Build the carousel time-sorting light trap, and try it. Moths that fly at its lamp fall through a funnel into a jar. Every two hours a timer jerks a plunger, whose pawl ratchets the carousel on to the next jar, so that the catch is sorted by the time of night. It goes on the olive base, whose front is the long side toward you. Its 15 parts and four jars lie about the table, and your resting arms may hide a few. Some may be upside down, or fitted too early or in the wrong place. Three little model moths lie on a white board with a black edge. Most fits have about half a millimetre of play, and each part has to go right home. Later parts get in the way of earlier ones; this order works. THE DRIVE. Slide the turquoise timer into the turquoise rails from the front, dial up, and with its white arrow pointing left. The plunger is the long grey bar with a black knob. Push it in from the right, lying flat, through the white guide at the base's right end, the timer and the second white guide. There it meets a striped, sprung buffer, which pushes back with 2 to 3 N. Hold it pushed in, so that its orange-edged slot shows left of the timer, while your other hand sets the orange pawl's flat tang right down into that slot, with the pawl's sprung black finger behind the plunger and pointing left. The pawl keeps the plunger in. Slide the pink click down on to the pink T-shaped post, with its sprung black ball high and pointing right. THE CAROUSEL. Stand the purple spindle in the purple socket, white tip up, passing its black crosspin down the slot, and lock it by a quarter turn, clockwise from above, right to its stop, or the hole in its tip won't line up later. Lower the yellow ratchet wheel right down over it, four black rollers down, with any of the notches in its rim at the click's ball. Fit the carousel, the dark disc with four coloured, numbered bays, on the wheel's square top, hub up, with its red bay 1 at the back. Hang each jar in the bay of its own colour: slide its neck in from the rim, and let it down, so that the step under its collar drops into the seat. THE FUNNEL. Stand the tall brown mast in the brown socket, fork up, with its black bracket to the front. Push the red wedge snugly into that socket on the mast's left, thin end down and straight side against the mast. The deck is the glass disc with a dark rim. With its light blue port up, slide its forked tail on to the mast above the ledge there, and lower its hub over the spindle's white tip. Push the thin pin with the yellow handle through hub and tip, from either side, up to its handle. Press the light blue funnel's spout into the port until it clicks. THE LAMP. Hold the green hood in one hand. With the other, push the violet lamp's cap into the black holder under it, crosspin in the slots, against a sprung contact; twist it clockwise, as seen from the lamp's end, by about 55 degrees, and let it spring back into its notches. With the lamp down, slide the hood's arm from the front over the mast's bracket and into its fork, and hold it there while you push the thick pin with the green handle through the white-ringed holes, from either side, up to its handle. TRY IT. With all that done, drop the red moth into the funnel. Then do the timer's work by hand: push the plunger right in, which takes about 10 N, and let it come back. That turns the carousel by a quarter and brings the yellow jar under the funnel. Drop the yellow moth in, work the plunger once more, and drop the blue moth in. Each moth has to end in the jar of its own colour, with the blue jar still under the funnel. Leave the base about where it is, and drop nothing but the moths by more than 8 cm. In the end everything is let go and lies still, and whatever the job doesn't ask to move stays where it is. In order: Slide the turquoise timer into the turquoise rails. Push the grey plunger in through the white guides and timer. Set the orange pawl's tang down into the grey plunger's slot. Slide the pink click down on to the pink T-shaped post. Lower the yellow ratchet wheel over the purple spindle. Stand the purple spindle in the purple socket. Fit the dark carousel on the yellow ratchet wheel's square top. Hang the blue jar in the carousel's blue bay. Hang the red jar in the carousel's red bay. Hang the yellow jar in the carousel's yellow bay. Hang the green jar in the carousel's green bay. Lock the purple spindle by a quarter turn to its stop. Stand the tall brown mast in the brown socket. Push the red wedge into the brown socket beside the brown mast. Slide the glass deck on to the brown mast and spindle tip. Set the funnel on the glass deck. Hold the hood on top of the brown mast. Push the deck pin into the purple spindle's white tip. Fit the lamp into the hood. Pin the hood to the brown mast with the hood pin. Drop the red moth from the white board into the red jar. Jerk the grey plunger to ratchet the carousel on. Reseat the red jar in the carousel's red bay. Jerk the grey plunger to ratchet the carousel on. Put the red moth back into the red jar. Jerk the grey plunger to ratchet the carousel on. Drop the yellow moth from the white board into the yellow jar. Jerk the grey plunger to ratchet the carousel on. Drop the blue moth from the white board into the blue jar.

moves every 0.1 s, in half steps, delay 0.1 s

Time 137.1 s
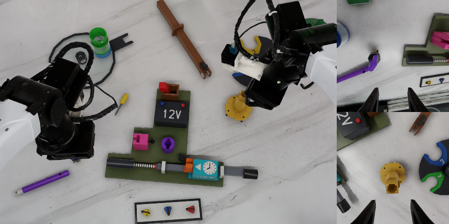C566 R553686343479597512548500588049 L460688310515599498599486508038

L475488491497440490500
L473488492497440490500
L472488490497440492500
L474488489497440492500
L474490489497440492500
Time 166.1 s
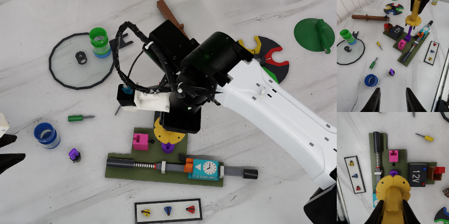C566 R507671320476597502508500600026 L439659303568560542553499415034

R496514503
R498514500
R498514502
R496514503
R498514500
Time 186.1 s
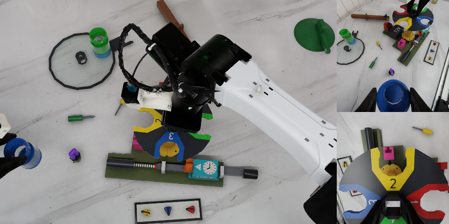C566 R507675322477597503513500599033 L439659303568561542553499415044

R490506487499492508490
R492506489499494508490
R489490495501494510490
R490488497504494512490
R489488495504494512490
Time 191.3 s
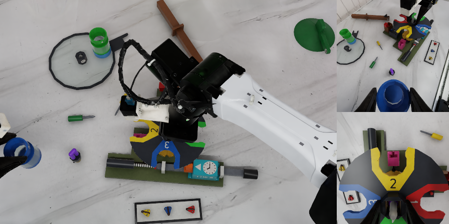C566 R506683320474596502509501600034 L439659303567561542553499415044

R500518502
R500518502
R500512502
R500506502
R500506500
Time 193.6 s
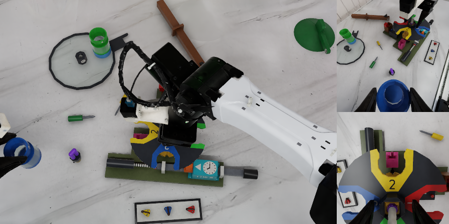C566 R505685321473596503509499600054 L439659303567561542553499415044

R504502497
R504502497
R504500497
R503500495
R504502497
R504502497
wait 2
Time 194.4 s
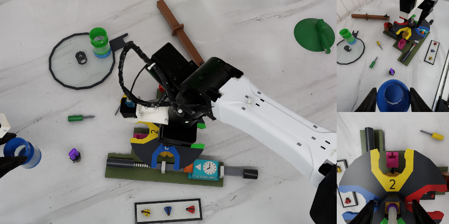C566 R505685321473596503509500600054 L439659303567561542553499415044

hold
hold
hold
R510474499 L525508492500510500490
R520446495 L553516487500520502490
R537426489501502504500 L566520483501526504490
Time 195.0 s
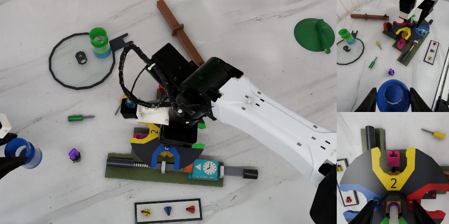C566 R507685319475597501509501600054 L442661302570561538549498413044

R549408487503504508500 L563516485503524506490
R552410485505504509500 L546514494505516503490
R557414478506502511500 L542514496503514504490
R561424471504502512500 L540514498503512504490
R566432466504502512500 L544514498505514503490
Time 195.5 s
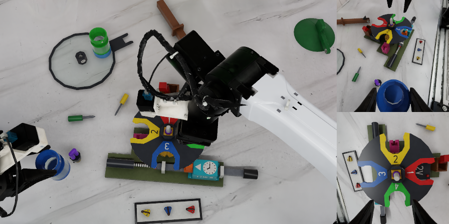C566 R516671317472596505514499599054 L454664298574562525533498406044

R551452473501500510500 L529510502505508503490
R550454471501500510500 L533510503505510503490
R554456470502502512500 L543512502505514503490
R557458472502502512500 L544512500506516503490
R563456471504504516500 L552514499506518503490
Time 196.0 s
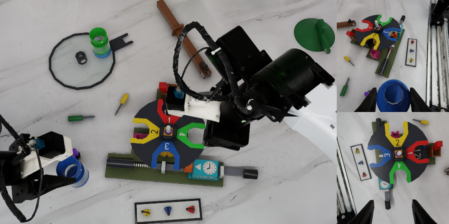C566 R528662313467594507519499598054 L463668294576564513520497402044

R563458471506504517500 L559514500509520505490
R571470472505506522500 L570518498509524505490
R575474473507508523500 L573520500508522503490
R573484476510510527500 L572520506508520503490
R570490478510508529500 L574520510508522503490
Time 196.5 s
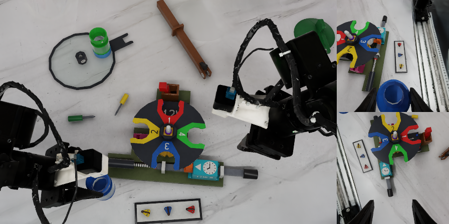C566 R544658308459590514529498596054 L477673289575566498500497400044

R566494483513508533500 L576520509508522503490
R563496489515508534500 L580518509510522501490
R561498489517506536500 L582516509512524498490
R557496490521506535500 L584512510512524498490
R557496488521504535500 L585510512512524496490
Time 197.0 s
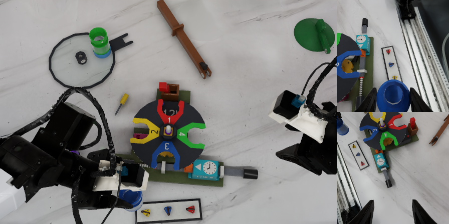C566 R561660306447581527546501589054 L491680285569569481479493402044

R550494485521502533500 L585502518515524494490
R528490486518496526500 L566490523517516492490
R518490485517492524500 L549488535515510490490
R514492486516492524500 L536486541515506490490
R522498487511498523500 L532490544513506490490
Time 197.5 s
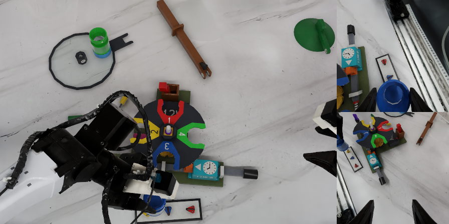C566 R573660305439570538552500585054 L500683286565571473469493405044

R516496488511498521500 L528490540513506490490
R501492490510494517500 L521486533513504490490
R491490491508494513500 L517484536513504490490
R487490494505494509500 L515484538513502490490
R487490494503496510500 L516486540511502490490
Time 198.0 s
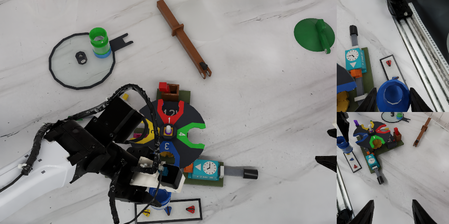C566 R576661305436565540552499585054 L502685289565571473467494406044

R489492495501498508500 L515488538511502490490
R489492495501500508500 L515486538511502490490
R494494497501500508500 L515486538510502488490
R495496497 L515484532510502488490
R498498498 L514482526509504489490
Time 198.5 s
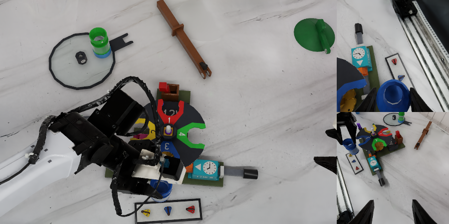C566 R575660304433563540552500586054 L502686293565571473468494406044

L515480520509504489490
L515480518509504489490
L512480516507502491490
L512480516507502491490
L512482514507502491490
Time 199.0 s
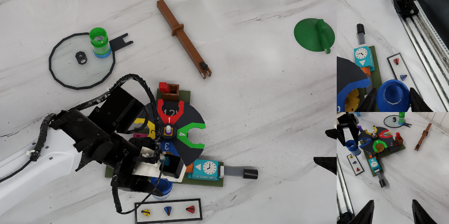C566 R575660304433562540552501586054 L503685294566571474467497406044

L507490509505502493490
L505496503
hold
hold
hold
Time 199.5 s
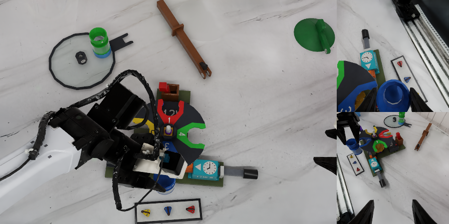C566 R575660304433562540552501586054 L504684295568569475466500406044

hold
L499502506
L497500510500500498490
L498500512
L499498508
L501498504
hold
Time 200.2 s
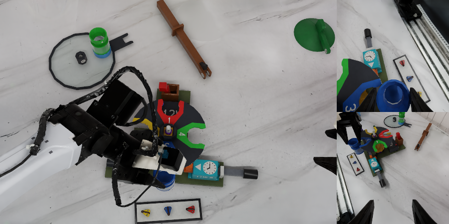C566 R575660304433562540552501586054 L504684297568569475466500406044

hold
L498498502
hold
L498500502
hold
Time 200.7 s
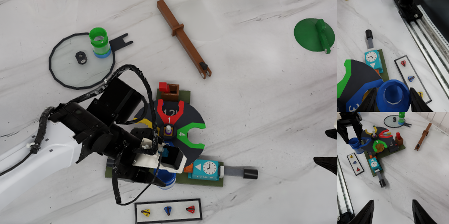C566 R575660304433562540552501586054 L504683298569568476466501406044

L498502498
L498500500
hold
L498500500
hold
L498502498
L496502499
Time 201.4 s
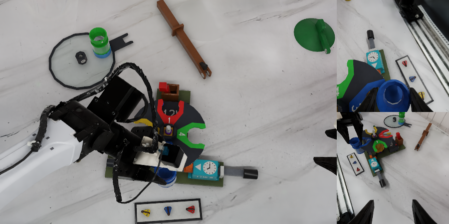C566 R575660304433562540552501586054 L505683299569568476466502406044

L496502501
L496502501
L497502505
L497502508
L497502508
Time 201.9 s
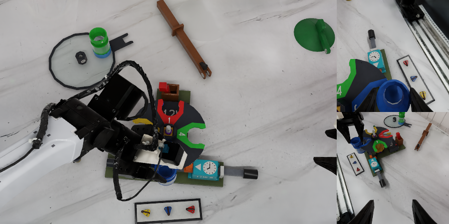C566 R575660304433562540552501586054 L505683300569568476466502406044

L497502508
L497502508
L497502508
L497504508
L497504508
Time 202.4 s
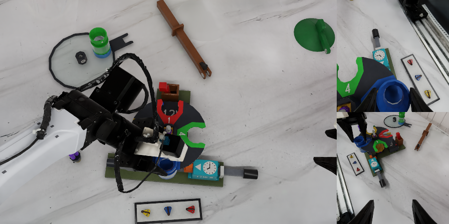C566 R575660304433562540552501586054 L505683304569568476466502406044

L497504506
L497506506
L496508503
L496512501
L497514496
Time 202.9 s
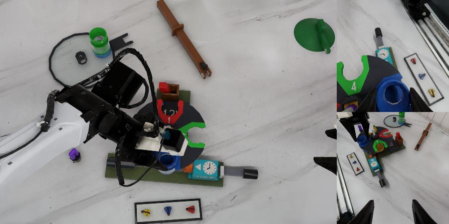C566 R575660304433562540552501586054 L505684306569568476466502406044

L497510496
L497508496
L497508496
L497508496
L497508496
L497506496
L497506496
L497506496
L497506496
L497506496
L497506496
L497506496
L497506496
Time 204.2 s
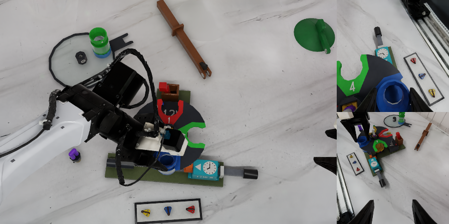C566 R575660304433562540552501586054 L505685306569568475466501406044

L498504498
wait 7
L500498498
L500494500502500500490
L500494498508498499490
L499496494516496498490
L499496496516496498490
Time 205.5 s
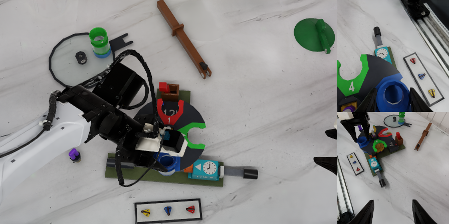C566 R575660304433562540552501586054 L505685305570567477466503406044

L500494500512496500490
L503490504506496501490
L505490503506496501490
L505490503506496501490
L505490503506498501490
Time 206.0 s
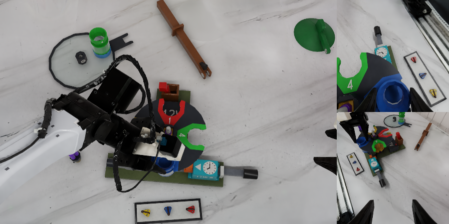C566 R575660304433562540552501586054 L504686305570568479467505406044

L503490504506498501490
L503490504
L503490504
L503490504
L502490502
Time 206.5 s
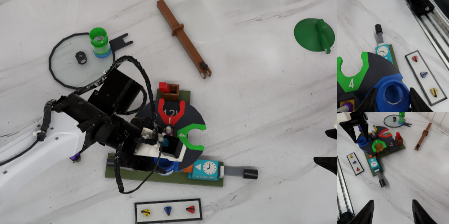C566 R575660304433562540552501586054 L504686305569570481468506406044

L504492501
L504492501
L504494501
L502494502
L502494502
L504494501
L502494502
L502494502
L504494501
L502496500
L502496500
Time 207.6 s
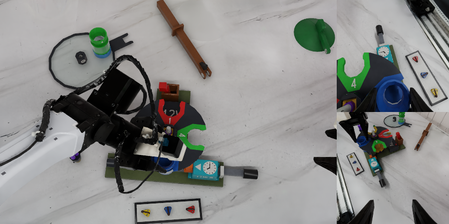C566 R575660304433562540552501586054 L505685305569570482468507406044

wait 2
L500502500
L500506500
L500510500
L500516500
L500516498
L497516496
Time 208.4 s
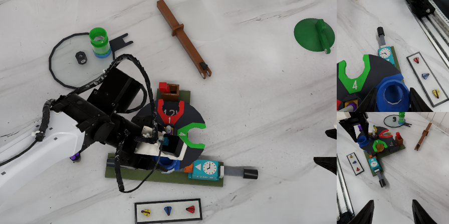C566 R575660304433562540552501586054 L505685306571569482468509406044

L495518497
L495518495
L495518495
L495518495
L495518495
L495516497
L498512498
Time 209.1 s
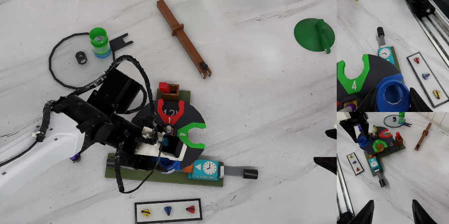C566 R575660304433562540552501586054 L505685306571568482468509406044

L498510498
L498510498
L498510498
L498508498
L498508500
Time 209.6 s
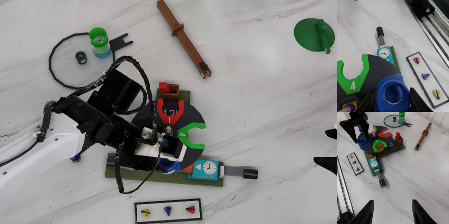C566 R575660304433562540552501586054 L505686305571568481467508406044

L496508501
L496506501
L496504501
L498504500
L496504503
L496504503
L496504503
L498504500
L498504500
L498504500
L496504503
L498502500
L498502500
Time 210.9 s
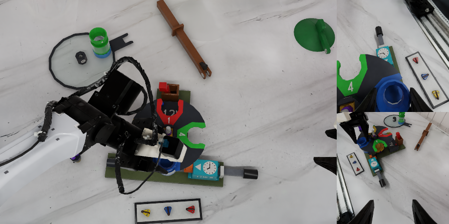C566 R575660304433562540552501586054 L505686305570568481467508406044

hold
L500502500500500500514
L500500500500500500512
L500502500498500500511
hold
hold
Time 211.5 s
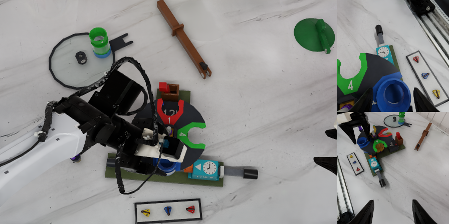C566 R575660304433562540552501586054 L505687305570569481467508406055

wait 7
R519510520496514499515 L480478503
R538520541492528497515 L463456507
R555528559489540495508 L444434506491492493517
R566534567487546496500 L439414500486486486517
R552524551489536495500 L460418491490492483509
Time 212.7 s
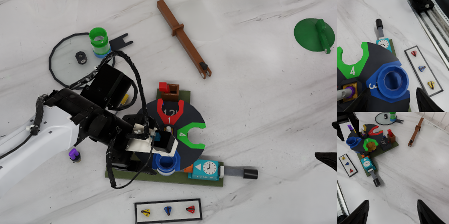C566 R580663310439565546563503578068 L497685307568571481473501404071

R556524555489538495500 L471408482486488474500
R561526560489542493500 L473406478479484469500
R568532569489546493500 L462402477475476465500
R573534573489550493500 L458404472469472464500
R573532576489550493500 L459408465464472463500
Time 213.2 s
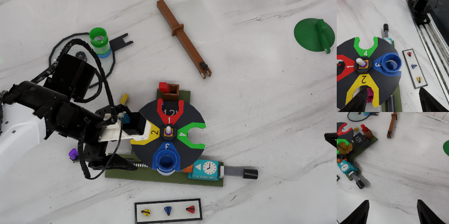C566 R590669320453570553580508559068 L488674307577561485487492401071

R576530578489550491500 L460410463460472463500
R576530580491552491500 L460410463460470463500
R578526580492552489500 L462408463462470463500
R580520582494552489500 L467412466462470463500
R582516583494554487500 L474416471462472463500
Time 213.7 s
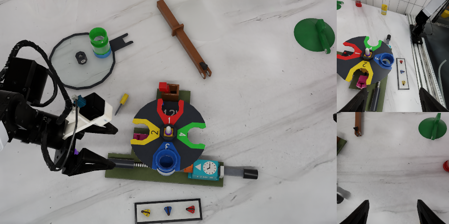C566 R601677331470578555594512533068 L478663304588547492507471405071

R585512587496554486500 L483424476460472463500
R586504591500554484500 L489428481458472463500
R588502591500554484500 L499430490461472465500
R587502589500554484500 L506432497461472465500
R587502589500554484500 L513438506461470465500
